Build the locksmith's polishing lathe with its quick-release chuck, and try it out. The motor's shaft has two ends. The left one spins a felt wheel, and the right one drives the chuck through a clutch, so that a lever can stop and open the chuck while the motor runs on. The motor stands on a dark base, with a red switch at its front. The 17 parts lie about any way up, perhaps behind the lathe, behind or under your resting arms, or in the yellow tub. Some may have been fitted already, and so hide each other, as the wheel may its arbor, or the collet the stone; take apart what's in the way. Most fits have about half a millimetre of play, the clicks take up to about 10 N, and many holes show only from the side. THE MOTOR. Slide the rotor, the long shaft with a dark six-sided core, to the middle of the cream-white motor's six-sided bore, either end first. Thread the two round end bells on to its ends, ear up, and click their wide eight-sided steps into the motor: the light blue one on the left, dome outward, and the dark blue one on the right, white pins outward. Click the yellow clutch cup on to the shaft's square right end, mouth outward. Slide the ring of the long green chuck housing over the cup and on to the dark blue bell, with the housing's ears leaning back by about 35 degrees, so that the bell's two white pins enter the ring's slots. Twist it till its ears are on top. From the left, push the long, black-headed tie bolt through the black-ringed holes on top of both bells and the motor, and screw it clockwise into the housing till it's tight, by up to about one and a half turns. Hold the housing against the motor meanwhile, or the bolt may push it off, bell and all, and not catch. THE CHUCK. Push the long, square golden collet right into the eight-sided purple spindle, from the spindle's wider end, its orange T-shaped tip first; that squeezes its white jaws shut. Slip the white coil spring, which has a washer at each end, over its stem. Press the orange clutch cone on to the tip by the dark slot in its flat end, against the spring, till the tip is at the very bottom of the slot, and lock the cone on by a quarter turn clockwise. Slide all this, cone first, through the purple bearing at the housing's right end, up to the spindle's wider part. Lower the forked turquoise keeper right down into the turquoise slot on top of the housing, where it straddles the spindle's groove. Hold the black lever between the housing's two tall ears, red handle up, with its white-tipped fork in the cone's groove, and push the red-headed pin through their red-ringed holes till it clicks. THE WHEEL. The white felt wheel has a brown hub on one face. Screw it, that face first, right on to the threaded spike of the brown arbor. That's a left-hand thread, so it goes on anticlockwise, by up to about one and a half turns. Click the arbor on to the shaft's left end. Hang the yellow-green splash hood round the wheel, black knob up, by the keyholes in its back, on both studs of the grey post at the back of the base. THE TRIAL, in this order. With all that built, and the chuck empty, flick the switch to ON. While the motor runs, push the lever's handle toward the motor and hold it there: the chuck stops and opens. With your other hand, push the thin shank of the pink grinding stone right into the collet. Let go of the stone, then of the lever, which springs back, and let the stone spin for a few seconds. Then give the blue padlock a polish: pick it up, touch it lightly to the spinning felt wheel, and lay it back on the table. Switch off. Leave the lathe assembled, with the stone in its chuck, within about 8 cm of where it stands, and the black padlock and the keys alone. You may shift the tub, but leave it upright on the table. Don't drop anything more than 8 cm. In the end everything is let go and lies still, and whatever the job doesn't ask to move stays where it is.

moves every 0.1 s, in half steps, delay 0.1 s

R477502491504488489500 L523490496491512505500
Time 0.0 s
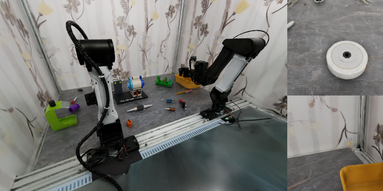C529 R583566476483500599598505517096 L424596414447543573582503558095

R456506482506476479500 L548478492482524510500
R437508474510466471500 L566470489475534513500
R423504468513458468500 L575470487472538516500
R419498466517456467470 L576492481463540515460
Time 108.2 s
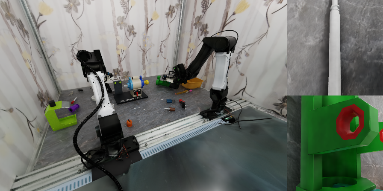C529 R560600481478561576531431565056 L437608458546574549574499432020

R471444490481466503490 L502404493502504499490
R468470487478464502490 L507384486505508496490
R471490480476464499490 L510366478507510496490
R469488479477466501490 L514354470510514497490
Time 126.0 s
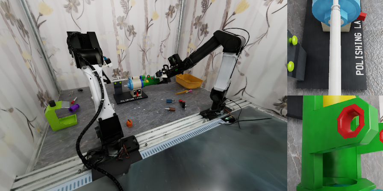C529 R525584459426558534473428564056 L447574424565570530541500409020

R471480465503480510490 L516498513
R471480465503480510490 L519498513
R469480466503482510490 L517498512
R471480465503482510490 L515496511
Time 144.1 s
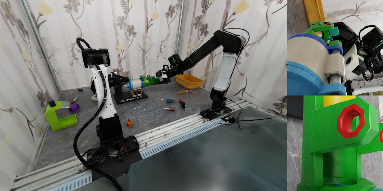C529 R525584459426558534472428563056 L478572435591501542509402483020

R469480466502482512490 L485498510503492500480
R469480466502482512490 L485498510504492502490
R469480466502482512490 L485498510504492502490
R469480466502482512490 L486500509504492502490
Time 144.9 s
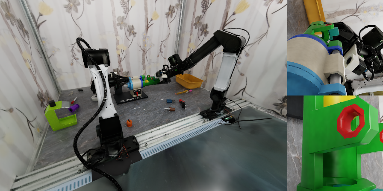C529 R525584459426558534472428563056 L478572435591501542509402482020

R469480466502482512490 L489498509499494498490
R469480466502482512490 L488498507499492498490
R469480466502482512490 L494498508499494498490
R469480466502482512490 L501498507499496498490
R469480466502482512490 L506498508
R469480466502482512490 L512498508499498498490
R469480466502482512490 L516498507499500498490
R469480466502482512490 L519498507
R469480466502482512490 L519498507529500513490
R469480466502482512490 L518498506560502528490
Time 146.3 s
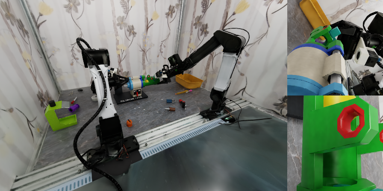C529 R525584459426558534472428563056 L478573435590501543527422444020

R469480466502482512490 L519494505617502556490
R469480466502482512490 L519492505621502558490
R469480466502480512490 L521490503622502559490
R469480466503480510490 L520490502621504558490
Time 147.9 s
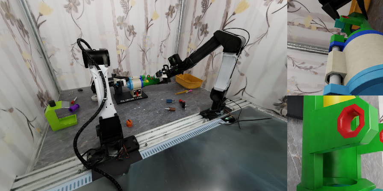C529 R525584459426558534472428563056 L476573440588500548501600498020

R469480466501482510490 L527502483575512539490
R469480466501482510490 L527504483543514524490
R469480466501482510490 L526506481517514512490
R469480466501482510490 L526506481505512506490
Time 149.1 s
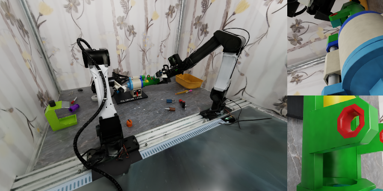C529 R525584459426558534472428563056 L476572440588500548483593532020

R469480466501482510490 L508504494498504501490
R469480466501482510490 L504502499501502502490
R469480466501482510490 L503502500
R469480466502482512490 L503502500501502502516
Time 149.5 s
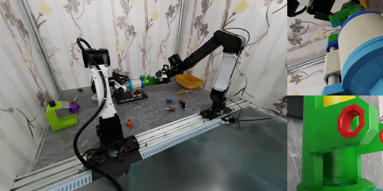C529 R525584459426558534472428563056 L476572440588500548483593532020

R469480466501482510490 L503502500501502502516
R469480466501482510490 L503502500501502502514
R469480466501482510490
R469480466502482512490 L498494504
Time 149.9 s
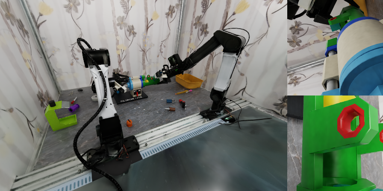C529 R525584459426558534472428563056 L477573439588501547483594531034

R469480466501482510490 L497494505
R469480466501482510490 L493496501
R469480466501482510490 L489496496
R469480466502482512490 L488498495503500500500
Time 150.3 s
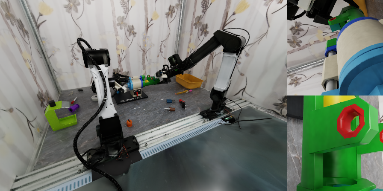C529 R525584459426558534472428563056 L477573439588501547483593531034

R469480466501482510490 L492498494463502481500
R469480466501482510490 L491498495423500460500
R469480466501482510490 L490500498387500443500
R469480466502482512490 L492500499368498433500
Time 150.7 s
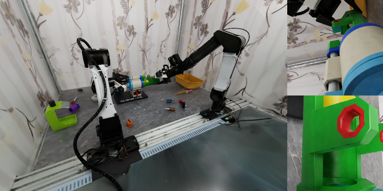C529 R525584459426558534472428563056 L477573438589501545496600507034

R469480466501482510490 L492496499359498428500
R469480466501482510490 L492496499355498426500
R469480466501482510490 L492496499353498424500
R469480466501482510490 L492496499353498424500
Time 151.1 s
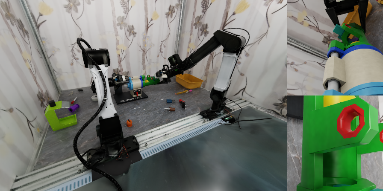C529 R525584459426558534472428563056 L477574438589501545524584451034

R469480466501482510490 L492496499353498424500
R469480466502482512490 L492496499355498426500
R469480466501482510490 L492496499358498426500
R469480466501482510490 L492496499358498426500
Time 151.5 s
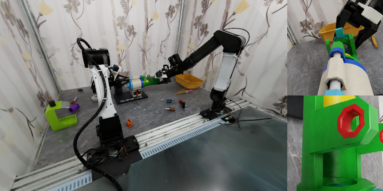C529 R525584459426558534472428563056 L477573437590501545544519412034

R469480466501482510490 L492496499358498426500
R469480466501482510490 L490498501358498426500
R469480466501482510490 L490498501359498428500
R469480466501482510490 L491500502359498428500
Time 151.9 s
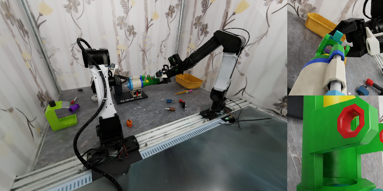C529 R525584459426558534472428563056 L478572437590500544537443426034

R469480466502482512490 L491500502400498448500
R469480466502482512490 L491500502438498469500
R469480466501482510490 L491500502472498485500
R469480466501482510490 L491500502486498493500
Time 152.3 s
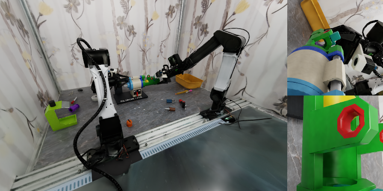C529 R525584459426558534472428563056 L478572437590500544518408464034

R469480466501482510490 L491498502496498498465
R469480466501482510490 L491498502501498502465
R469480466501482510490 L493498501503498500481
R469480466501482510490 L491498502503498500481
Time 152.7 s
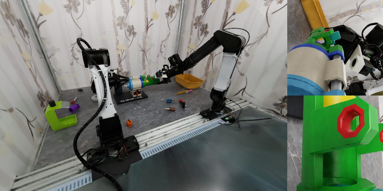C529 R525584459426558534472428563056 L478572436590501544516406469020

R469480466501482510490 L493498501503496500481
R469480466501482510490 L493498501504498502490
R469480466501482510490 L493498501505498503490
R469480466501482510490 L493498501505498503490
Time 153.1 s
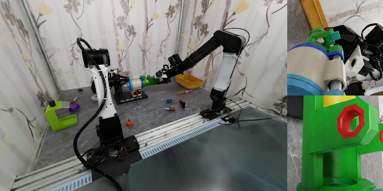C529 R525584459426558534472428563056 L478572436590500544516406469020

R469480466501482510490 L493498501
R469480466501482510490 L494498502
R469480466501482510490 L493498501
R469480466501482510490 L496498501
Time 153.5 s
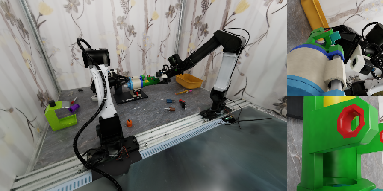C529 R525584459426558534472427563056 L477572436590500544517407466020

R469480466501482510490 L496498501
R469480466501482510490 L500498500
R469480466501482510490 L507498499496502498490
R469482466501482510490 L513498500
R469480466501482510490 L518498500496504498490
R469480466501482510490 L523498499496506498490
R469480466501482510490 L526500499496506498490
R469480466501482510490 L526498499520506509490
R469480466501482510490 L524498498544506521490
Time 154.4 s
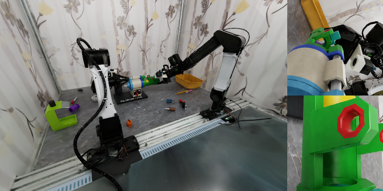C529 R525584459426558534472427563056 L478572436590501544518408465020

R469480466501482510490 L523498499565506531490
R469480466501482510490 L524500498579506538490
R469480466501482510490 L524498498584506542490
R469480466501482510490 L523498499587506542490
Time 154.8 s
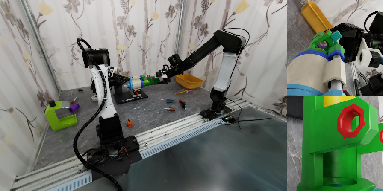C529 R525584459426558534472427563056 L478572436590501544530427439020

R469480466501482510490 L523498499587506542490
R469480466501482510490 L523498499588506543490
R469480466501482510490 L523498499592506545490
R469482466501482510490 L524498498592506545490
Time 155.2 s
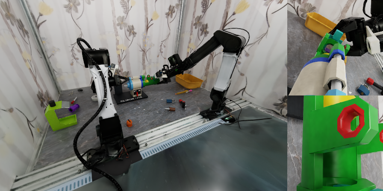C529 R524584459426558534472427563056 L478573437590501544541464416020

R471482465501482510490 L524498498591506544490
R471482465499482511490 L524498498591506544490
R471482465499482511490 L524498498592506545490
R471482465499482511490 L500500500500500500490
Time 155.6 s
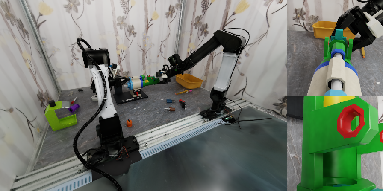C529 R524584459426558534472427562056 L477573437590501544544501410020

R471482465499482511490 L500500500500500500490
R471482465498482510490 L502500499491500495490
R471482465499482511490
R471482465499482511490
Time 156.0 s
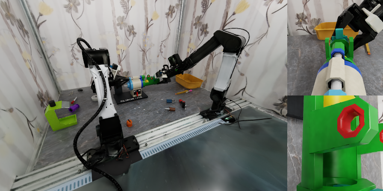C529 R524584459426558534472427562056 L477573437590501544544509411020

R471482465499482511490 L503500500508500504490
R471482465498482510490 L503500500516500507490
R471482465498482510490 L503500500523500512490
R471482465499482511490 L502500499531500516490
R471482465499482511490 L503500500534500516490
R471482465498482510490 L503500500535500517490
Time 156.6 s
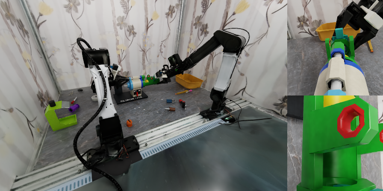C529 R524584459426558534472427562056 L477573437590501544543519412020

R471482465499482511490 L502500499537502519490
R471482465499482511490 L502500499541502521490
R471482465498482510490 L500500500500500500490
R471482465498482510490 L500500500500500500490
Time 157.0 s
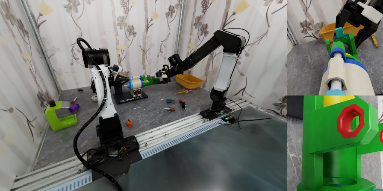C529 R524584459426558534472427562056 L477573437590501544542532415020

R471484465498482510490
R471482465498482510490
R486492483499492506490 L500500500499500498517
R500500500500500500490 L500500500499500498517
R500500500500500500514 L500500500499500498515
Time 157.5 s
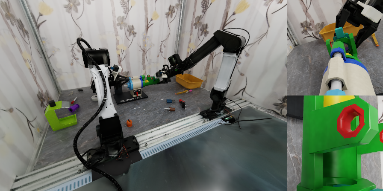C529 R524584459426558534472427562056 L476573437589501545542533415028

R499498498500498500514 L513502500
R499498498500498500513 L518504500496504498500
L518506500496504498500
L513506500
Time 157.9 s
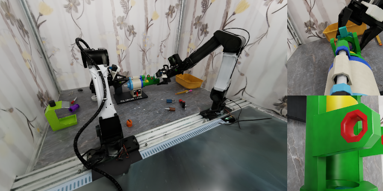C529 R524584458425558533471427562069 L476573437589501546543533416035

R501498504 L507506499
R501498504 L502506499
L500506500
R525482495 L497508500505500503500
R550468485500504500500 L494510499515502508500
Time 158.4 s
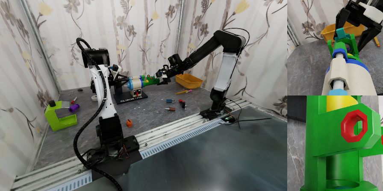C529 R524584458425558533471427562069 L476573437589501545542533415035

R572454477 L492512499524502514500
R563470482497506497500 L493508501523500512500
R571492482485508492500 L492504499527502514500
R579512476471510487500 L489502499533502517500
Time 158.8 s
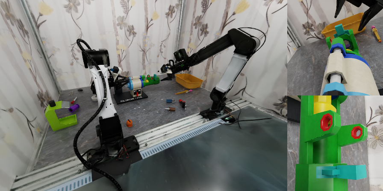C529 R531573454423554533473425560069 L476575437589501545540540418035

R589512473467512486500 L487502500537502519500
R594504466463512487500 L482500500542500522500
R593504462457512486500 L480504501543500524500
R580506467459512488500 L482504500538500520500
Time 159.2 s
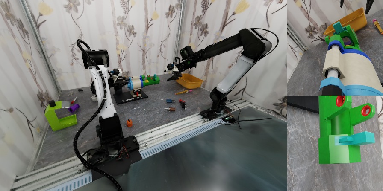C529 R543572451426561529474434570069 L475576437590501544537555425035

R580502465457510489463 L482504500538502520490
R583502459454510489463 L480504501541500521490
R576502463459510488480 L481506503537500519494
R578500456457508489500 L485512497535502520500
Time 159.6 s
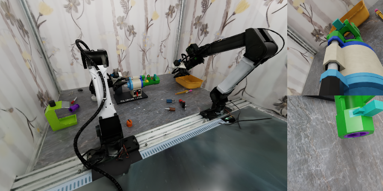C529 R556569448431569522477451584033 L473577438589502545530572438026

R583500449454508489500 L485510497538502520500
R575500453457508489500 L486508496534502519500
R576500447454506489500 L485508497537502519500
R578502440450504490500 L482508497538502520500
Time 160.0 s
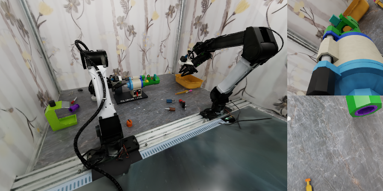C529 R566567446433573515480463591033 L472578438589502545524583449026

R573504447451506491500 L483506498534502519500
R574502439448504491500 L482504497537502519500
R574498433447504492500 L483504498538502520500
R568496435450504493500 L483506498534504519500
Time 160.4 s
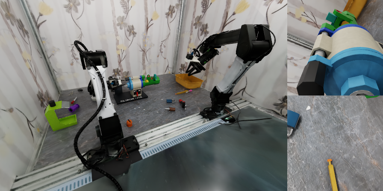C529 R579565442437577505485481597033 L470579438589502546515593466026

R544500443461500496500 L482508497538504520500
R520504449469496497500 L481510495542502522500
R509506458476496496500 L479510494546502524500
R507506468479498497500 L479512494547502526500
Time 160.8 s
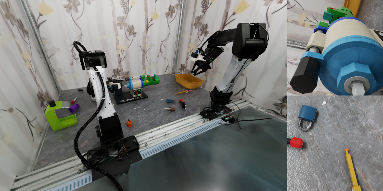C529 R583564438437577498485490598033 L467581438589502546506598484026

R509508474481500495500 L481512495549504527500
R509508477482502494500 L479508497553504529500
R509508480483502496500 L479504497556500529500
R507504484489502496500 L482500497542500522500
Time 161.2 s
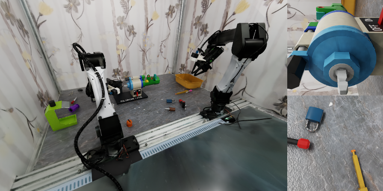C529 R584564436437578494484495599033 L465583438588502547495600506026

R507504489492502496500 L486498496527502514500
R503502495 L492496496516502507500
L495496497509502505500
L495496497508502504500
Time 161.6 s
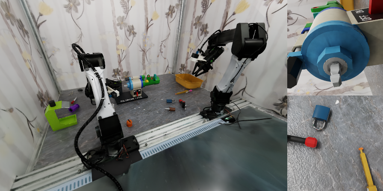C529 R584565435438578491484499599033 L464583438588502548490598515026

L495498497505502503500
L495498497
L495498497
hold
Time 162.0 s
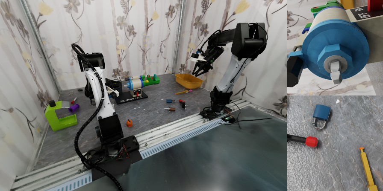C529 R584565435439578491485499599033 L463583438588502548488598518026

hold
L503500497
L505500496
L502500496
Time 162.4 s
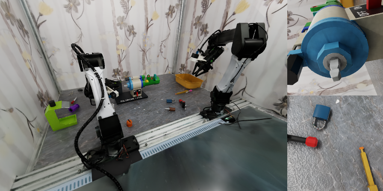C529 R584565435439578491485499599033 L463583438588502548488598518026

L503498495
L503496495
L503496497
L503494497
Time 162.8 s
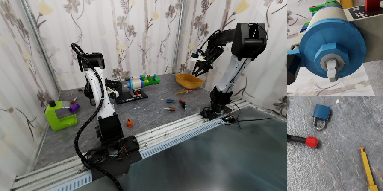C529 R584565435439578491485499599033 L463584438588502548489598517026

L503492497
L503492497
L503490497
L503490497
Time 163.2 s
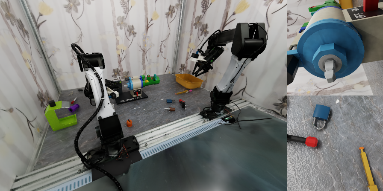C529 R584565435439578491485499599033 L463584438588502548489598516026

L503490497
L503490497
L502494496
L502498496
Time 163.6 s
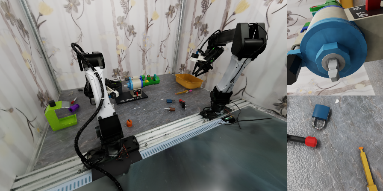C529 R584565435439578492485499599032 L463583438588502548488598517026

L502500496
L502500496
L502500496
L502498496
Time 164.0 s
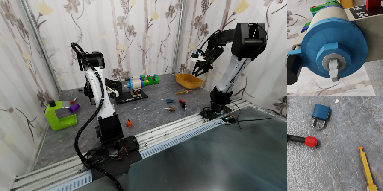C529 R584565435439578492485499599032 L463583438588502548488598517026

L503498497
L514454488492492496500
L524412482485482494500
L536386478474472488500
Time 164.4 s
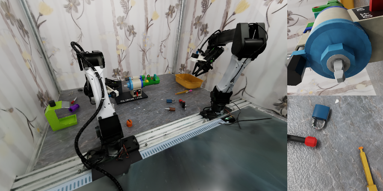C529 R584565435439578492485499599032 L465577435588502548489598516026

L538390489465462483500
L536430509451456476500
L530464524439450470500
L525490536435450469500
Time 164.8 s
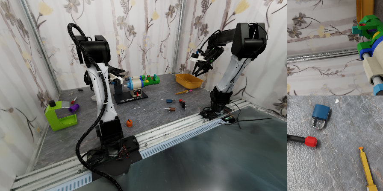C529 R584565435439578492485499599032 L476556428587503550493600506026

L526502541432452468500
L524514545432454471500
L526522546430456472500
L528530547431458477500
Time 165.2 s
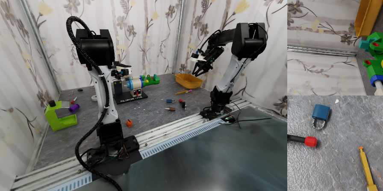C529 R584565435439578492485499599032 L486552428584507553506597478026

L530532548432460478500
L532534551435464484500
L534530553437466487500
L538532552440466490500
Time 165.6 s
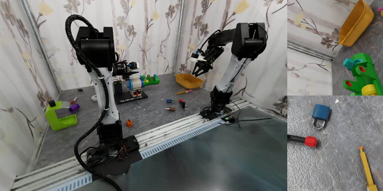C529 R584565435439578492485499599032 L496554428585514551514587453026

L541538549440468493500
L544544547438470497500
L545548548438470500500
L550560547437470503500
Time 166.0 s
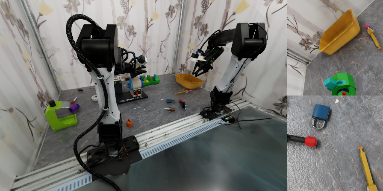C529 R584565435439578492485499599032 L510554428587523544518568429026

L553576545435470507500
L526570544451470510500
L527568545453470513500
L534566544455470514500
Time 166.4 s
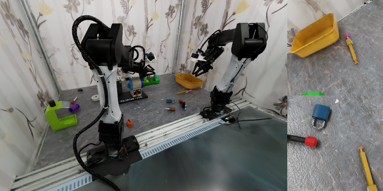C529 R584565435439578492485499599032 L521559427588532536517549415026

L526560546463472515500
L537568542463474518500
L540572542461472522500
L537570547464472522500
